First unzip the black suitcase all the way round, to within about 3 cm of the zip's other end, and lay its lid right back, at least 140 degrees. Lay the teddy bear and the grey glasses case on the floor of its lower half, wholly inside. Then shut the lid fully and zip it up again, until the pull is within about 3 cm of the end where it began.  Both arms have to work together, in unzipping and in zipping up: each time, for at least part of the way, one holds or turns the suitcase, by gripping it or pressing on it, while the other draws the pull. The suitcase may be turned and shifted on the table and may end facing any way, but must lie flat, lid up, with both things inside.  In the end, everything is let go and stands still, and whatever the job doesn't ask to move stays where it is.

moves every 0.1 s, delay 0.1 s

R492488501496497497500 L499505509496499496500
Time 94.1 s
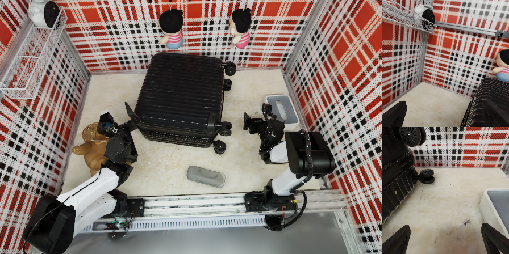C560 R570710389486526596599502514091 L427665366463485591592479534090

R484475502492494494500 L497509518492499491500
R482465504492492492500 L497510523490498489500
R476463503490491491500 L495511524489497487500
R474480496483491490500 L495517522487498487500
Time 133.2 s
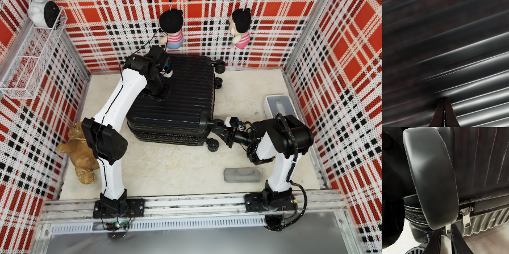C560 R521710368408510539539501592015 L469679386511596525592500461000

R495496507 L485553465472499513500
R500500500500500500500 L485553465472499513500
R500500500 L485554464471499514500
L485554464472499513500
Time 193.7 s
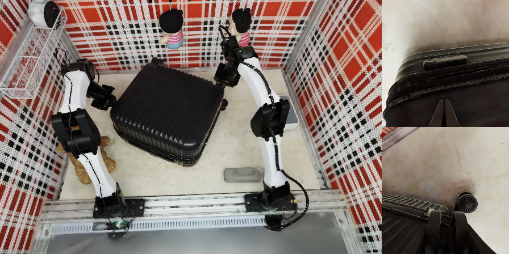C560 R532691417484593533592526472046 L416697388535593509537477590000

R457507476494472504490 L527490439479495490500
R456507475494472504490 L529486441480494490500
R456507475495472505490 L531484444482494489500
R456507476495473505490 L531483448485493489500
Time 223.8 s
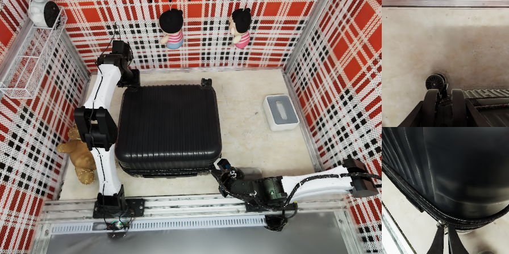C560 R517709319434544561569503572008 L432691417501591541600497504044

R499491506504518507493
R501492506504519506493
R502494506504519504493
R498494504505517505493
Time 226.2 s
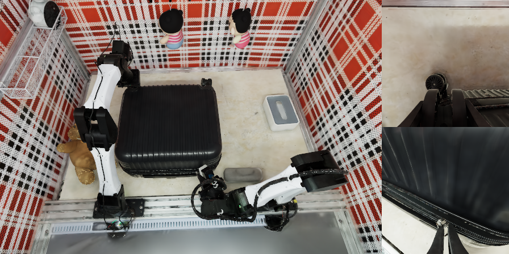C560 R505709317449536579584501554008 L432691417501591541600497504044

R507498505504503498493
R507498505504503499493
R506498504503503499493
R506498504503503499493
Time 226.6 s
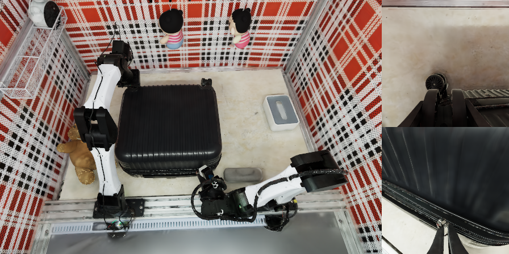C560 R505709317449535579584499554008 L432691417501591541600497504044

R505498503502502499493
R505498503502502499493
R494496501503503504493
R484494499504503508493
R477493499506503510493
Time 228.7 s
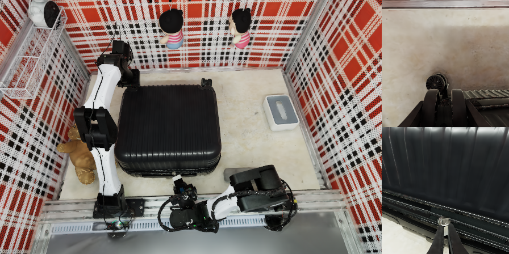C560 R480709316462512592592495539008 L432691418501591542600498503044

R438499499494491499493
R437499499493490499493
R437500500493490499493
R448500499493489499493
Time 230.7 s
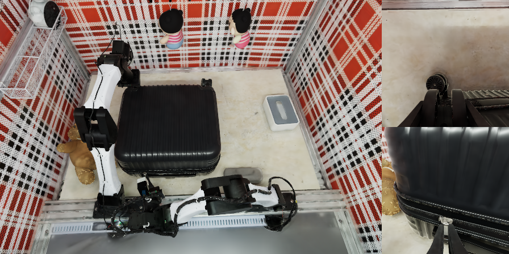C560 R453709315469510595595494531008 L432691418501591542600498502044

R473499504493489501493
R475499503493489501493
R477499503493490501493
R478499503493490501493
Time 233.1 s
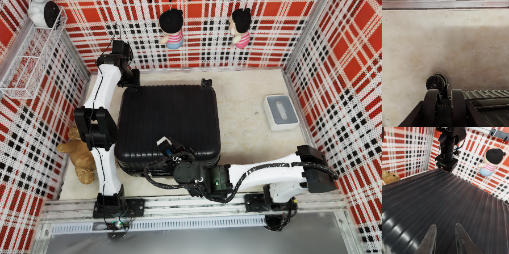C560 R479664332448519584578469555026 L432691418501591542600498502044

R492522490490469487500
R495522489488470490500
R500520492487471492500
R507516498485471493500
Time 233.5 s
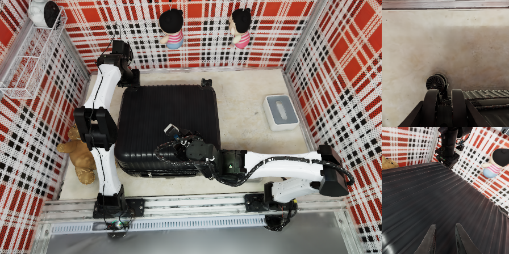C560 R485664340443529577566461564026 L432691418501591542600498502044

R501512492487474497500
R500514486486473498500
R501516485485472499500
R509516491483473500500
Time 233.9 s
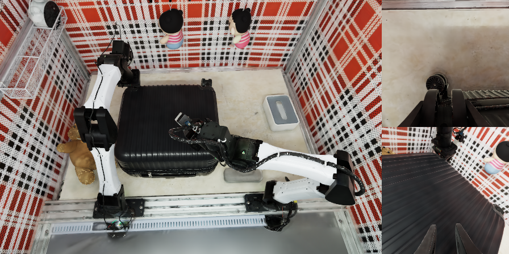C560 R493664348441537571560461570026 L432691418501591542600498502044

R503513486485476501500
R501515480485474503500
R502517479484474503500
R512515486482475505500
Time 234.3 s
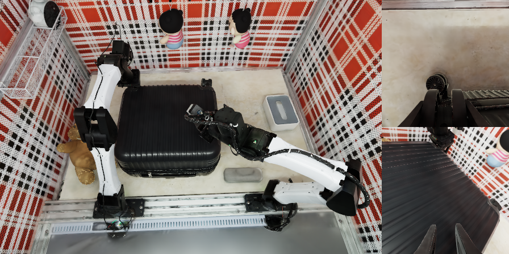C560 R503666355439544566556465575026 L432691418501591542600498502044

R504512481485477506500
R501513476485476507500
R502513475484476509500
R512515480483478510500
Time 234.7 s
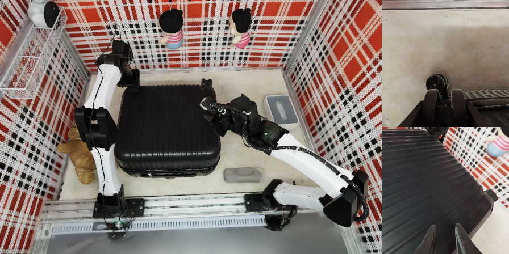C560 R513668360438549561554471579026 L432691418501591542600498502044

R503511478485479510500
R499512474486478511500
R501513474487478513500
R511515478486481515500
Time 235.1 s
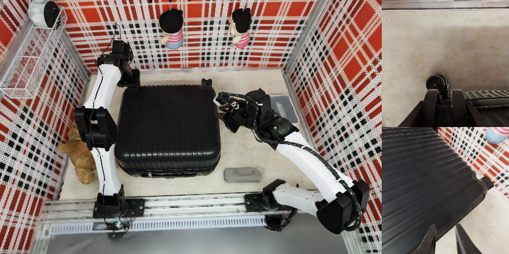C560 R524671364437553557554478581026 L432691418501591542600498502044

R502510476488482514500
R497509473490481515500
R498509474491481517500
R509513477491484518500
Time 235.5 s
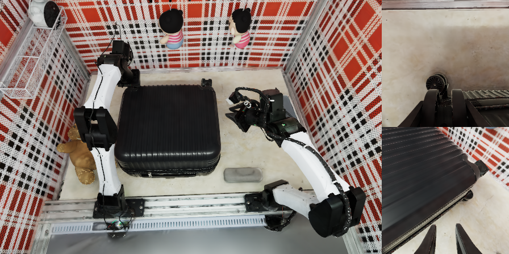C560 R535676366437555555556484581026 L432691418501591542600498502044

R500508477492484517500
R495509475494483517500
R495511475495484518500
R504517477495486518500
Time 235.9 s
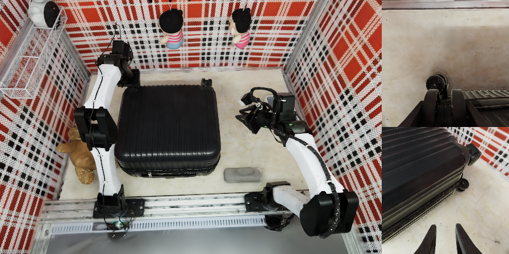C560 R545682367437555555559489580026 L432691418501591542600498502044

R496509478496486518500
R493508477498486518500
R495511477499487519500
R500516477499490520500
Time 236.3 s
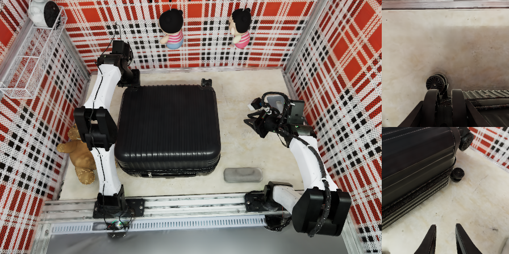C560 R554689366438555556562491578026 L432691418501591542600498502044

R494509480500489520500
R486505480501488519500
R483502482503487518500
R483502482503488518500
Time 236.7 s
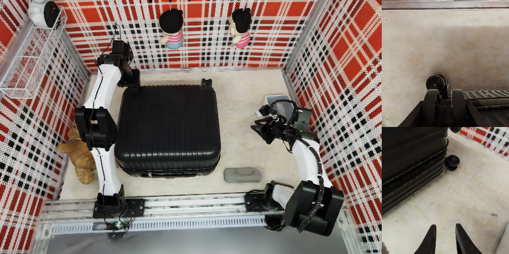C560 R562696364440555558566494575026 L432691418501591542600498502044

R483501484503489518500
R480497485503489518500
R478495487503489518500
R478493488504489518500
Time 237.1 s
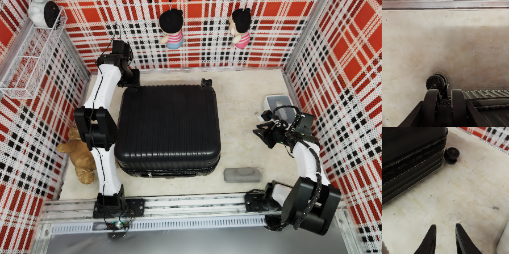C560 R565701362441556558566493574026 L432691418501591542600498502044

R478493488504490518500
R478493488503490519500
R478493488503490519500
R476490490504490519500
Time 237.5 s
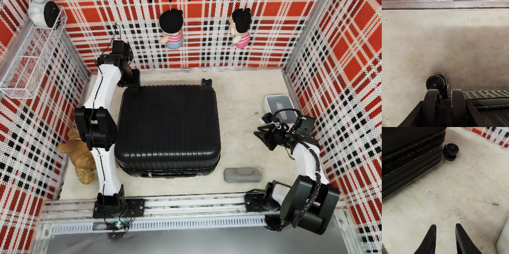C560 R567703361442556559567493574026 L432691418501591542600498502044

R474488490503490519500
R473486490504489519500
R473484491504489519500
R473484491503489519500
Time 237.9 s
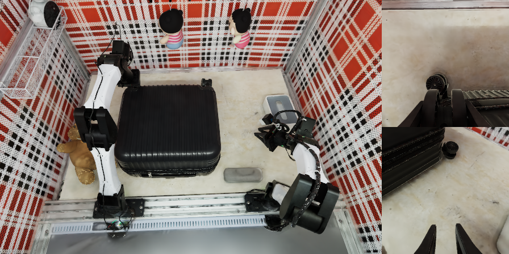C560 R567705361442556559567492574026 L432691418501591542600498502044

R473484491503490520500
R475485491503490519500
R477485492503491517500
R481484495503492515500
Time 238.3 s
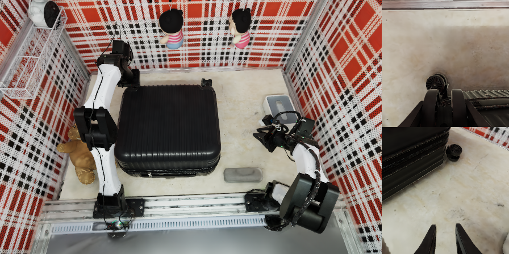C560 R566705360438554557565495576026 L432691418501591542600498502044

R484484496503493513500
R487486496503495511500
R489487497503496509500
R491489498503497507500
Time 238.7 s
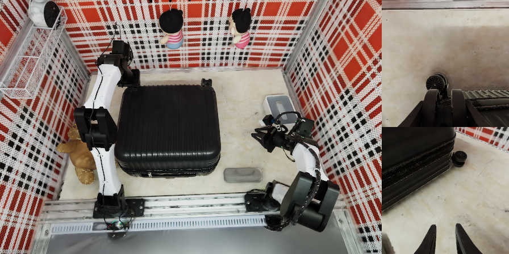C560 R563703359432549555563500577026 L432691418501591542600498502044

R494492498502497505500
R496495499502498502500
R498497499
hold
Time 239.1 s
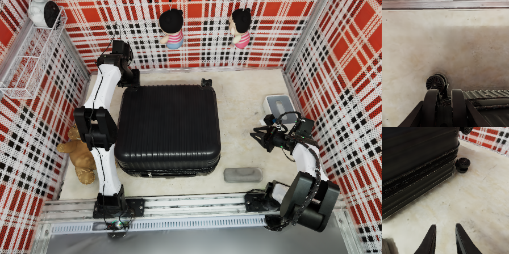C560 R561701359429544554561502579026 L432691418501591542600498502044

hold
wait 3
L491499500500494500490
L482500503501488501490
L474500505502482501490
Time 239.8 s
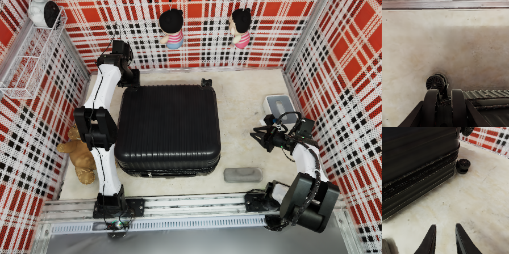C560 R561700358428544555561502579027 L432691418501591542600498503044

L469501507503478501490
L461501509504473502490
L453502512505468503490
L445503506503464501490
L438505501501460500490
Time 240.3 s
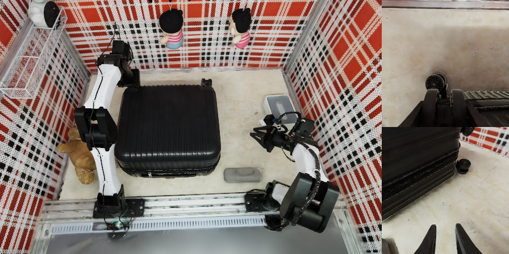C560 R561700358428544554561502579027 L432691418501591542600497505043

L432507496498457499490
L427507490496454499490
L424507486495453499490
L424508484494452499490
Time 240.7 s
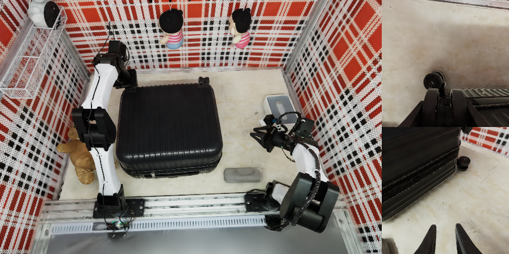C560 R561701358429544554561501579027 L428691415501593538599493514044

L430508477491453499490
L433510472488455500490
L440509464484456499490
L448512456480457499490
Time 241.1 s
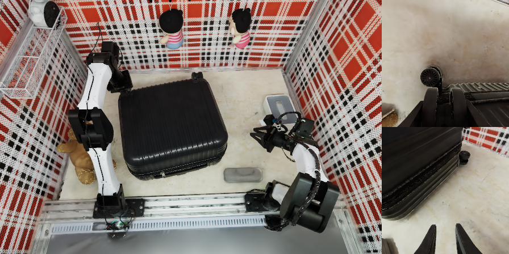C560 R561701358429544555561501579027 L423691409502595530595488530044

L452513453479457499490
L456511451479457499490
L458513448479457499490
L458512445480457500490
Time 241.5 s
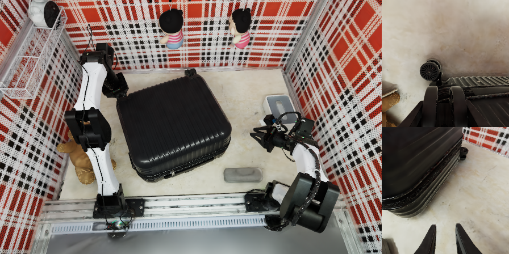C560 R561701358429544555561501579027 L420691402503598519589488545044

L460514441481456500490
L462515438480456500490
L467517437481457500490
L473518439482458500490
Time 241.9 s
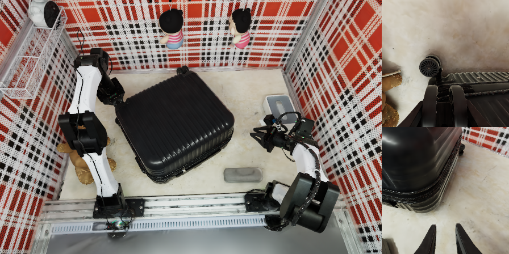C560 R561701358429544555561501579027 L417691392504599514579488560044

L478519438483459499490
L481519437482459499490
L485520437482460498490
L488522436481460497490
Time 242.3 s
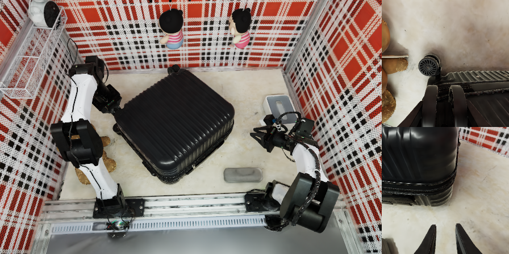C560 R561701358429544555561501579027 L415691383504599515567487573045

L490523436482461497490
L493520436482461496490
L495519438482461496490
L494519437482458496490
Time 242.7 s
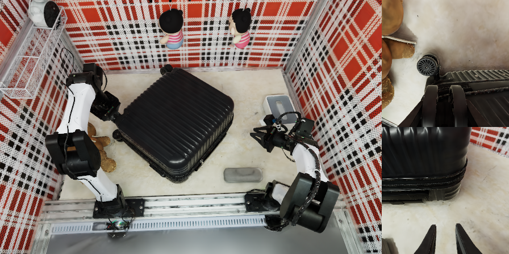C560 R561701358429544555561501579027 L415691375503599516557485581044

L498518432484455495490
L501514435482456494490
L502514438484454494490
L508513433485452492490
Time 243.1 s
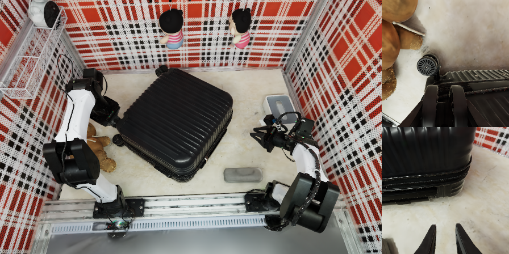C560 R561701358429544555561501579027 L416691368502598517547484587044

L511510437483454491490
L515511438486450490490
L517511444486452489490
L518512454489456490490
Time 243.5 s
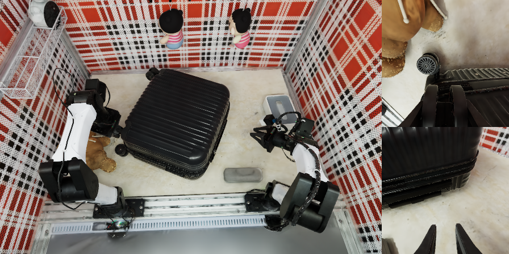C560 R561701358429544555561501579027 L420691356502599515528485595044

L520513460490457490490
L521511462491457489490
L525512462492454488490
L527510461493451488490
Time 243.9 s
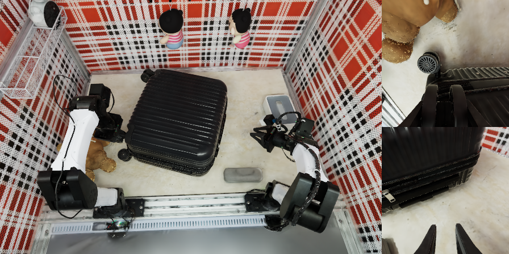C560 R561701358429544555561501579027 L424691350501599515517485597044

L524511469491457486490
L515511481492464488490
L511511485493467489490
L509510487494469490490
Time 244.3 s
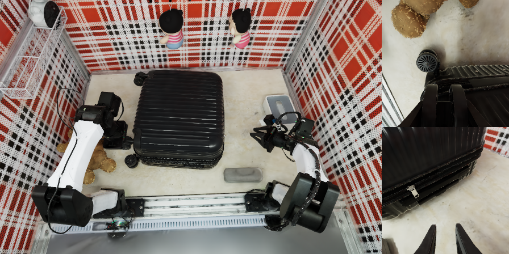C560 R561701358429544555561501579027 L431691343504599515499485599044

L508511488494470491490
L507513488494471492490
L507514489494471493490
L506513489494472493490
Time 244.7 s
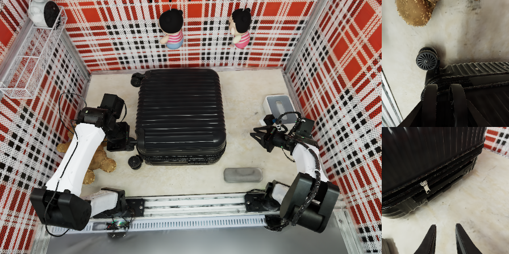C560 R561701359429544555561501579027 L435691342507598516492484598044

L503511490494474494490
L500510491493476495490
L498510492493477495490
L496509492493478496490
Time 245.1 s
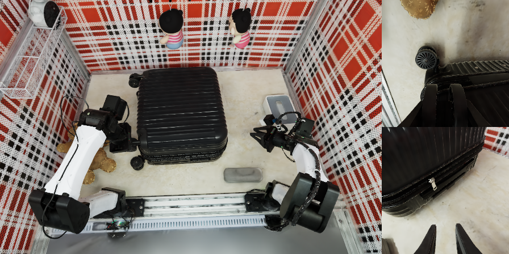C560 R561701359429544555561501579027 L437691341508598517487484598044

L496509492493478496490
L496508492493478496490
L500500500500500500490
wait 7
R492504512503496505500 L500501500
R484507525507493509500 L500502500
R482509529508491511500 L500502500
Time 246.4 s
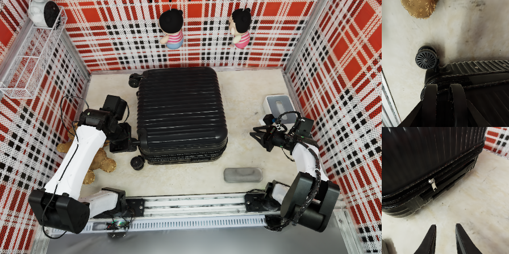C560 R560701360427543554560501580027 L437691341508598517487484598044

R477510525509490513500 L500502500
R476504520510489512500 L500502500
R474503514510489512500 L500502500
R483500509508492509500 L500502500
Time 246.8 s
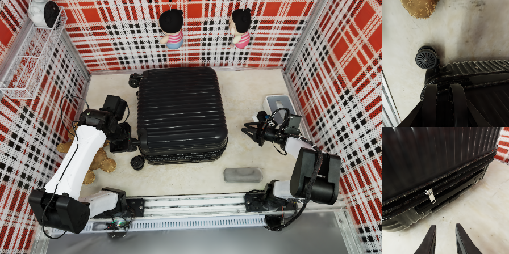C560 R553706368418532547550503586027 L437691341508598517487484598044

R485499503507493508500 L500502500
R486499499505493507500 L500502500
R485503495503493507500 L500502500
R487506494501493506500 L500502500
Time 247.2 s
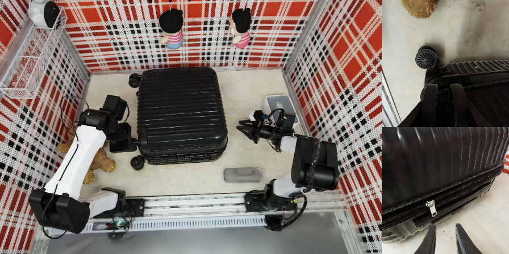C560 R548705370413524543544499590027 L437691341508598517487484598044

R489506494501494506500 L500502500
R489505494501495505500 L500502500
R489506493501495505500 L500502500
R489506493500495505500 L500502500
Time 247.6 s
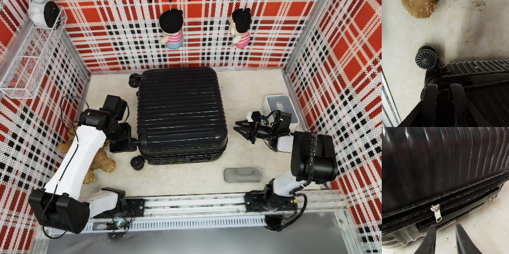C560 R544706370410519538539499592027 L437691341508598517487484598044

R492505494500496504500
R495504494499497503500 L500502500
R498503494499498502500 L500502500
R499505494498499502500 L500502500
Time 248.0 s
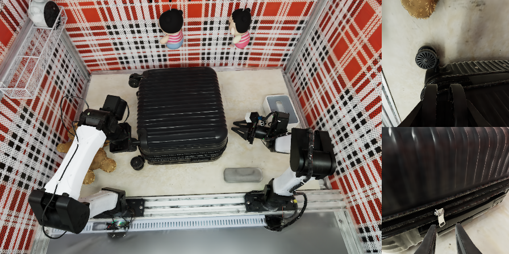C560 R542706369408516536536498593027 L437691341508598517487484598044

R499506494498499502500 L500502500
R499506495497499502500 L500502500
R499506495497499501500 L500502500
R500503497 L500502500
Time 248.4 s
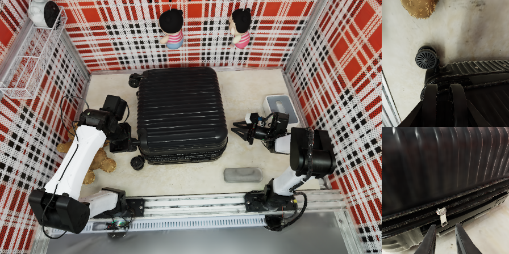C560 R542707369408515535535499594027 L437691341508598517487484598044

R500502498
R500502498
R500502499
L500502500
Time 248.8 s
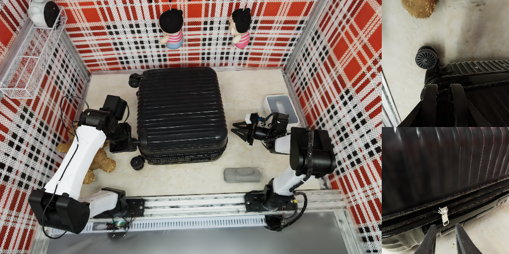C560 R542707368407515534535500594027 L437691341508598517487484598044

L500502500
L500502500
L500502500
L500502500
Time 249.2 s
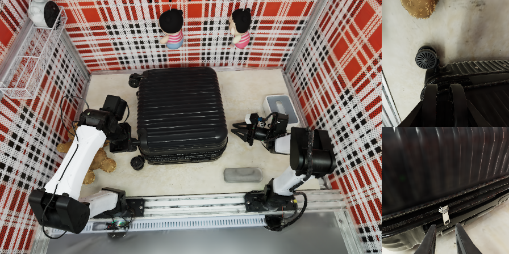C560 R542707368407516534535502594027 L437691341508598517487484598044

L500502500
R495500503501501500495
R491501505501501500495 L500502500
R489501507 L500502500
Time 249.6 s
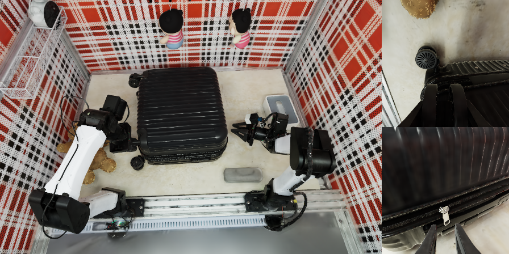C560 R541708368407515533534501594024 L437691341508598517487484598044

R490501509 L500502500
R493499510 L500502500
R493499510501503500500 L500502500
R493499509 L500502500
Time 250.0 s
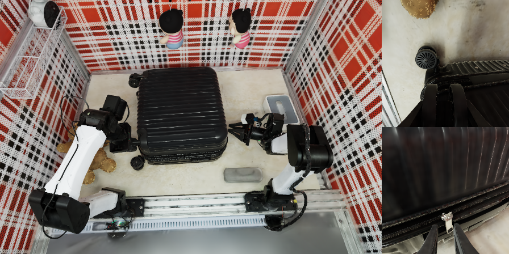C560 R538708368407515532533501595022 L437691341508598517487484598044

R493499509 L500502500
R495498508500503499500 L500502500
R498498507500503499500 L500502500
R500498507500503499500 L500502500
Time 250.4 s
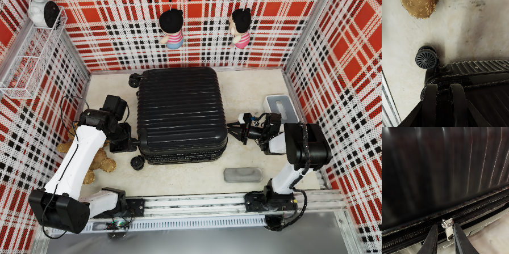C560 R535709369407515532533501595022 L437691341508598517487484598044

R500498506 L500502500
R500498506
R500497506 L500502500
R500497505 L500502500
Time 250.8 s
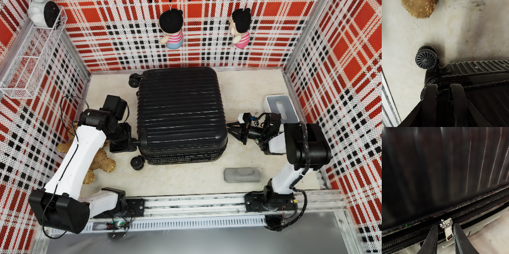C560 R535709369407516533534501594022 L437691341508598517487484598044

R500497505 L500502500
R500497503 L500502500
R500497502 L500502500
R500497501 L500502500
